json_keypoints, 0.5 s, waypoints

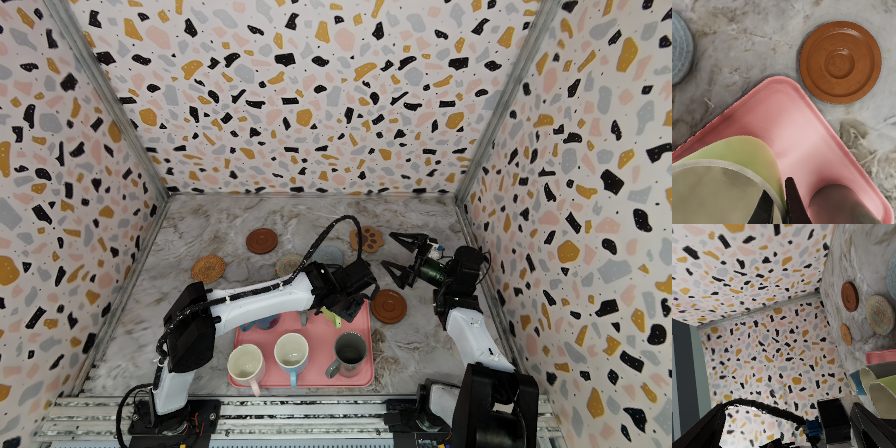R 317 -213 252, 59 81 -4, -23 12 -97, 91. L 239 -107 112, 31 -24 -92, -60 -80 0, 9. Camera -137 -56 886, 65 -2 -76, -1 -100 2
{"right": {"points": [246.9, -309.9, 257.5, 330.2, -219.3, 305.7, 304.6, -206.5, 198.8]}, "left": {"points": [201.8, -78.1, 222.0, 230.6, -118.5, 111.8, 248.0, -95.5, 111.7]}}

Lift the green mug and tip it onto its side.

{"right": {"points": [247.0, -309.9, 257.5, 330.3, -219.4, 306.4, 304.5, -206.5, 198.2]}, "left": {"points": [205.3, -35.1, 299.6, 239.7, -94.7, 200.8, 250.0, -78.0, 196.3]}}
